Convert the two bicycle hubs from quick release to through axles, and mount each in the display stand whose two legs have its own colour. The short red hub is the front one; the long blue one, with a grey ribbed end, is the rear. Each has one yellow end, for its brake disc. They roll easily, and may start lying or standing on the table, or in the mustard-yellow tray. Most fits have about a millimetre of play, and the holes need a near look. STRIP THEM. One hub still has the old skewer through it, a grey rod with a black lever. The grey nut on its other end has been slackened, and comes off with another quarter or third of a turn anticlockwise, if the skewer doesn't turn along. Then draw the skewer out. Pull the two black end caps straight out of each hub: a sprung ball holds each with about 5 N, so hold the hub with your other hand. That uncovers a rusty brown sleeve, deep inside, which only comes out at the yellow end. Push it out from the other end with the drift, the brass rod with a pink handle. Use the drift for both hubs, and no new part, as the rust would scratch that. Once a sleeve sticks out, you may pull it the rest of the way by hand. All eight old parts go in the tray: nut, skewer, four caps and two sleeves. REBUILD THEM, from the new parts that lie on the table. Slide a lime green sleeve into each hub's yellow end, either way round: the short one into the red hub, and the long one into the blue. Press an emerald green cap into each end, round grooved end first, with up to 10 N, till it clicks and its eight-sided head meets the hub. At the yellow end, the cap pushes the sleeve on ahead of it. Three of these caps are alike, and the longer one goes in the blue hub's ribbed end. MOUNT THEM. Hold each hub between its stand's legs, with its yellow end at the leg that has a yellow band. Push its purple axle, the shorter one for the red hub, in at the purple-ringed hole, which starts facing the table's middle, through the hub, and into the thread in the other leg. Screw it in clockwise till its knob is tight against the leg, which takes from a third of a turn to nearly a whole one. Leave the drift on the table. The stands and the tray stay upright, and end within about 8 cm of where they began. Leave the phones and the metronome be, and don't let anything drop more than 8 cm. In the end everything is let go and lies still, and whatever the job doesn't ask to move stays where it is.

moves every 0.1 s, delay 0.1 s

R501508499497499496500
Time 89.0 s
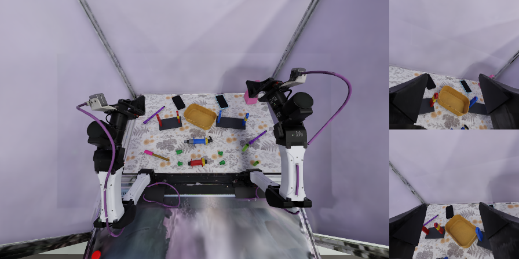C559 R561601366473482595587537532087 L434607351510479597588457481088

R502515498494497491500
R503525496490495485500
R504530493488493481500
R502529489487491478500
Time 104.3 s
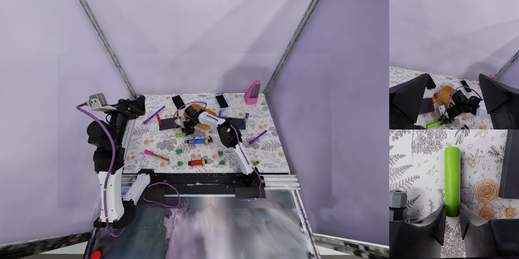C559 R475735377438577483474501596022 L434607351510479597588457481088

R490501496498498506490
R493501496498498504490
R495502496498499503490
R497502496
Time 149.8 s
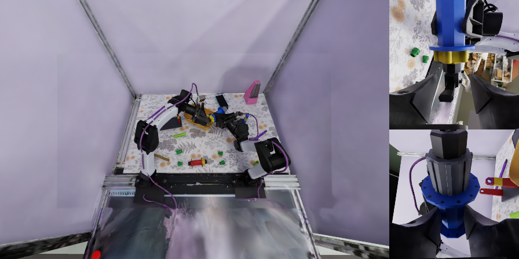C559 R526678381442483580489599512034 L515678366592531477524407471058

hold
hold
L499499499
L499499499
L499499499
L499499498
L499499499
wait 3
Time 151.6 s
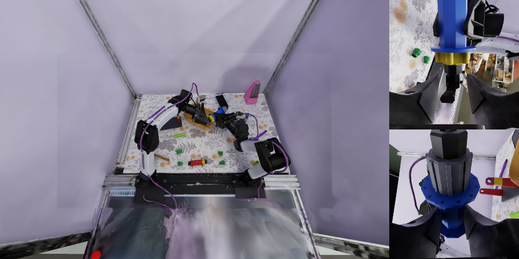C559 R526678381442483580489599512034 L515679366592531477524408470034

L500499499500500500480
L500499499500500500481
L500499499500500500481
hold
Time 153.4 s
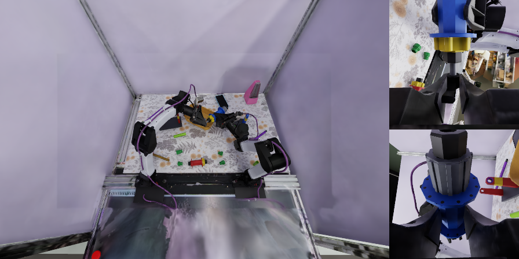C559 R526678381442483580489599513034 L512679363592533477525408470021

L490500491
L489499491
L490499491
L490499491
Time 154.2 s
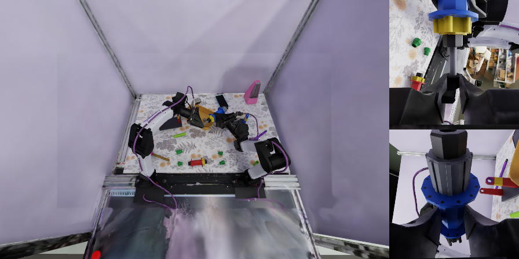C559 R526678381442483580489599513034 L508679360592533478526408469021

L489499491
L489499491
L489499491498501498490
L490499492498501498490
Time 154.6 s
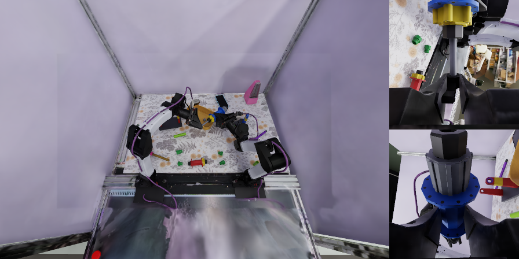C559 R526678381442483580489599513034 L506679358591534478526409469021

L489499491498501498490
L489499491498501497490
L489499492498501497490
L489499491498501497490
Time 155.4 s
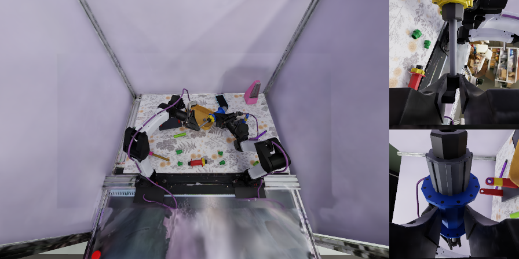C559 R526678381442483580489599513034 L502679355591534478527409469021

L489499492497501497490
L489499491498501497490
L489499491498501497490
L490499492498501497490
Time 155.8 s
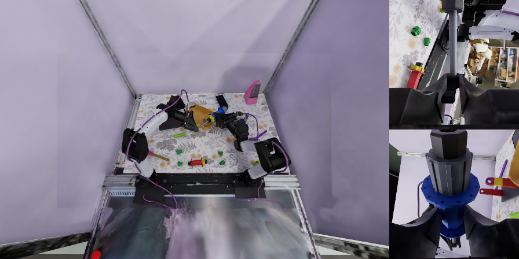C559 R526678381442483580489599513034 L500679353591534478527409469021

L490499492498501497490
L489499492498501497490
L489499492497501497490
L489498491497501497490
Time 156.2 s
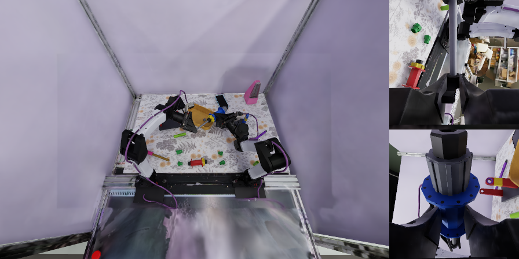C559 R526678381442483580489599513034 L498679351591534479527409468021

L489499491497501497490
L490499491497501497490
L490499491497501497490
L490499491497501497490
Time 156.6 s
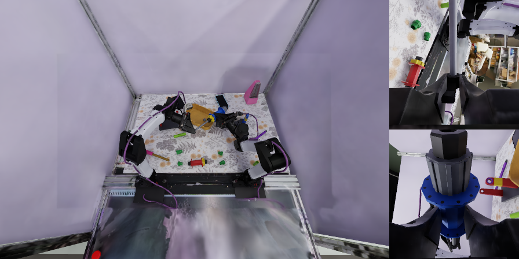C559 R526678381442483580489599513034 L495679350591535478527409468021

L490499492497501497490
L490499491497501497490
L490499491497501497490
L490499491497501497490
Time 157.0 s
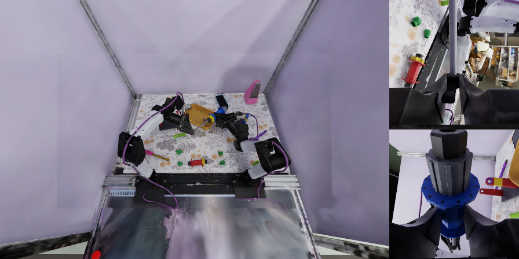C559 R526678381442483580489599513034 L493679348591535478527409468021

L490499491497501497490
L490499491497501496490
L491499491496500496490
L490499491496500496490
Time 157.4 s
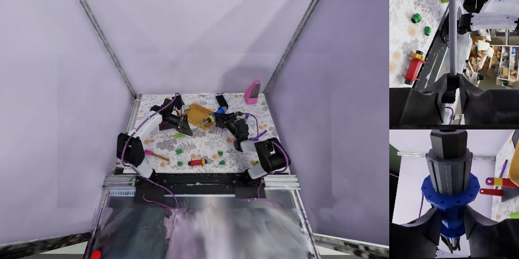C559 R526678381442483580489599513034 L491679347591535478527409468021

L490498491496500497490
L491498492496501497490
L491499491496501497490
L491499491497501496490
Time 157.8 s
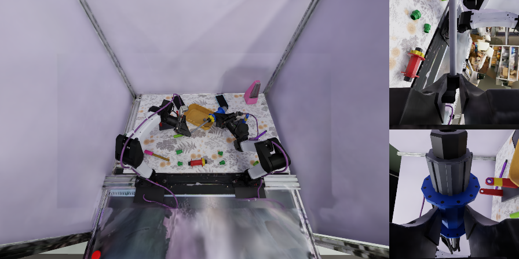C559 R526678381442483580489599513034 L489679345591535478527409468021

L491499491496500496490
L491498490496500496490
L491498490496500496490
L492498491496500496490
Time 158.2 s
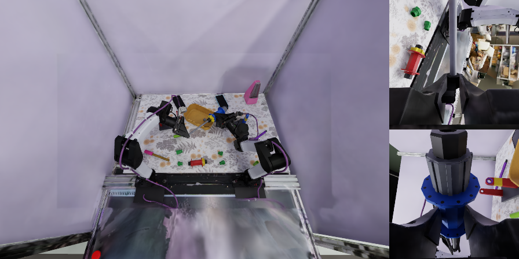C559 R526678381442483580489599513034 L487679343591535478527410467021

L492498491496500496490
L491498491496500496490
L492498492496500496490
L492498492496500496490
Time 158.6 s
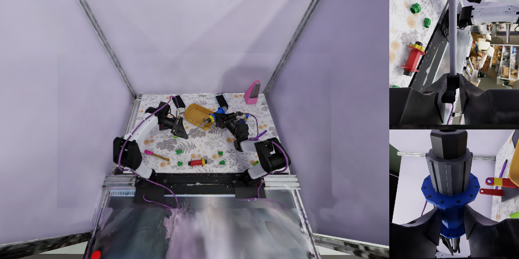C559 R526678381442483580489599513034 L485679341591536478528410467021

L492498491496500496490
L492498491496500496490
L491498491495500496490
L491498491495500496490
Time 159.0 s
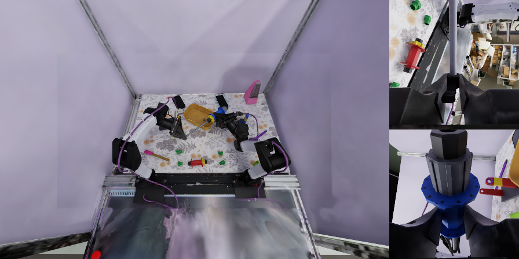C559 R526678381442483580489599513034 L483679340591536478528410467021

L492498491495500496490
L493498490496500496490
L493497490496500496490
L493497491496500496490
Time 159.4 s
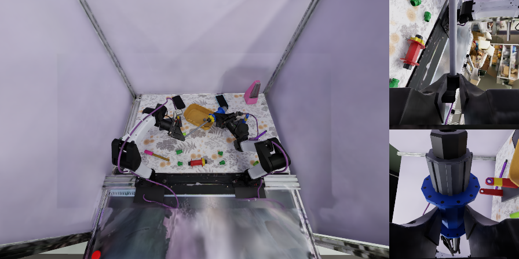C559 R526678381442483580489599513034 L481679338591536478528410468021

L493497491496500496490
L492498491496500496490
L493498491496500496490
L493498491495500496490
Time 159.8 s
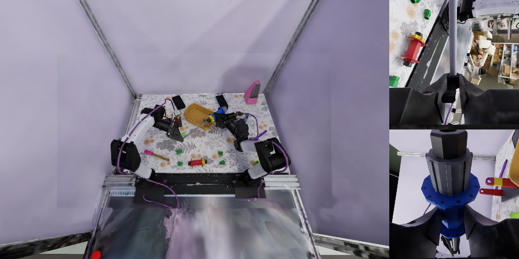C559 R526678381442483580489599513034 L479679337591536478528410466021

L493497491495499496490
L495497492495499496490
L497497494495499496490
L499497495496499496490
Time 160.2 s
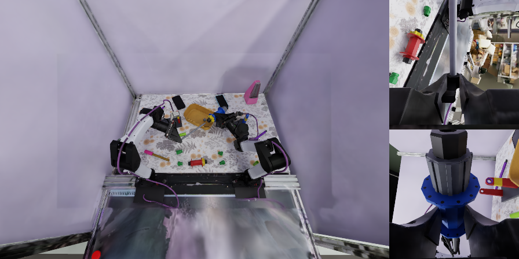C559 R526678381442483580489599513034 L477679335591536478528410467021

L500498497495499496490
L500498497495499496490
L500498497495499496490
L500497498496499496490
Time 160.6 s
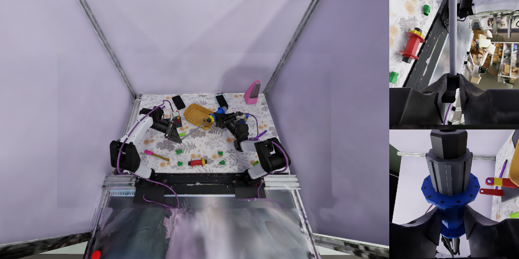C559 R526678381442483580489599513034 L476679335591536477527410467021

L501497499497499496490
L501497500498500497490
hold
hold
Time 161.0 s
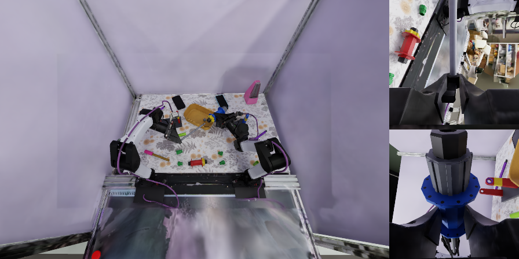C559 R526678381442483580489599513034 L476678334592532477525408469021

hold
L500502502
L500502503
L500502502
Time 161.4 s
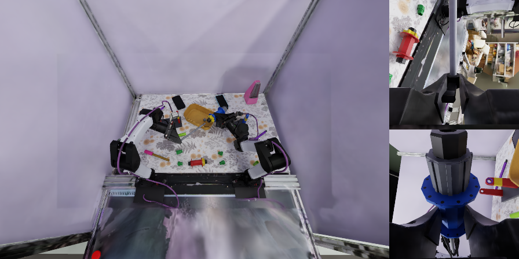C559 R526678381442483580489599513034 L477678334592531477524408470021

hold
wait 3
L497499505500498501490
L493499510500496502490
L496502520499491505490
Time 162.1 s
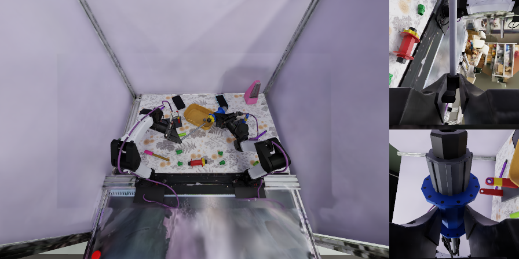C559 R526678381442483580489599513034 L476678334592531477524407471021

L501505527498487507490
L510510533499484510490
L514514537500482512490
L519518539500479514490
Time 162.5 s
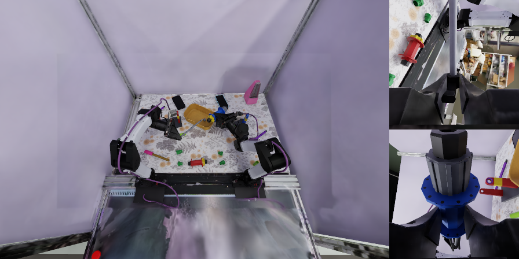C559 R526678381442483580489599513034 L476679341593534486531407479021

L523519543499477515490
L518515536501481512490
L519514540501478511490
L521515543502476511490
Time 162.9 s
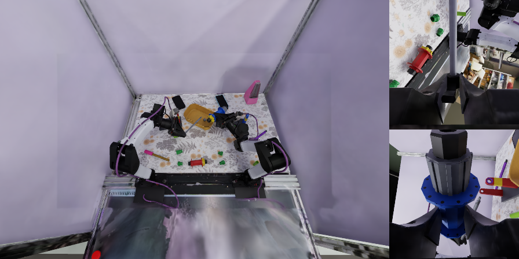C559 R526678381442483580489599513034 L481684349590544498544411490021

L518513537503480510490
L521514540503478511490
L522516546503476511490
L519516543503478510490
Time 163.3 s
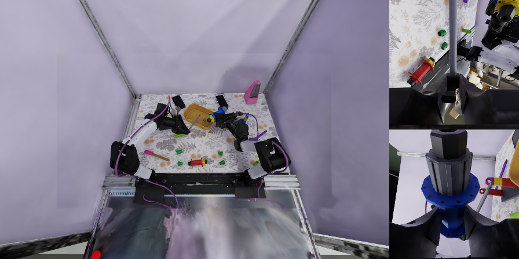C559 R526678381442483580489599513034 L487688356585552510552415500021

L522517545503477511490
L523514550504474511490
L520508547506477509490
L523504551508476509490
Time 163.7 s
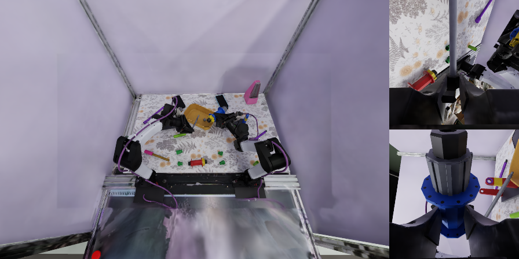C559 R526678381442483580489599513034 L493698363574565518562424516021

L524501556509474509490
L522496553510477507490
L525499554510476508490
L524501555509474508490
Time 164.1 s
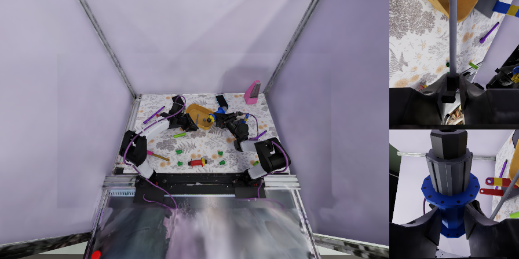C559 R526678381442483580489599513034 L498702370565571526566430526021

L521498551509476507490
L522500552509475508490
L522502552508473509490
L519498549509475508490
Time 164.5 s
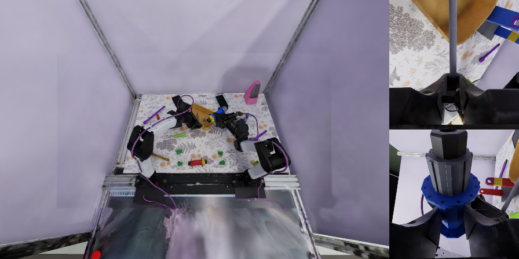C559 R526678381442483580489599513034 L505707379553577534568437537021

L519502546508475508490
L514504541507476508490
L512501541507478508490
L509503536508481506490
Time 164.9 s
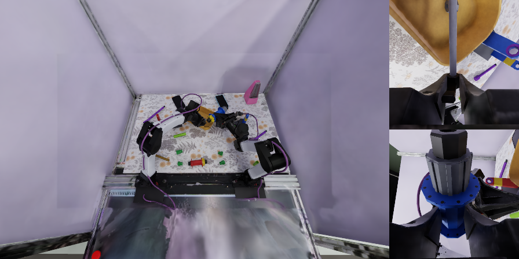C559 R526678381442483580489599513034 L511712387541582540566443548021

L505503529508484505490
L503502525509486504490
L503498523510488503490
L504495523511490502490
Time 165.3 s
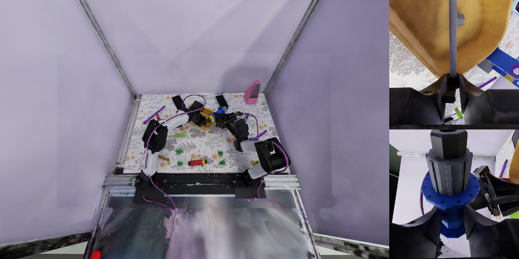C559 R526678381442483580489599513034 L512718390533585541565447555021

L504492522511492501490
L504494522511492500490
L504496522511493500490
L504499521511493500490
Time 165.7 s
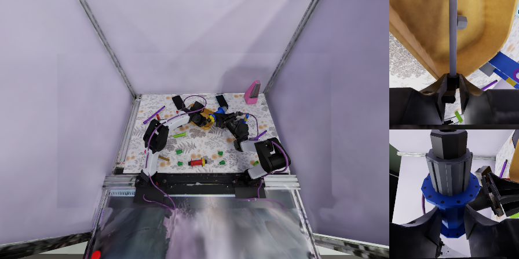C559 R526678381442483580489599513034 L512719391532585542564448556021

L503500520511493500490
L502499518510493501490
L501499517510493501490
L501498516509493501490
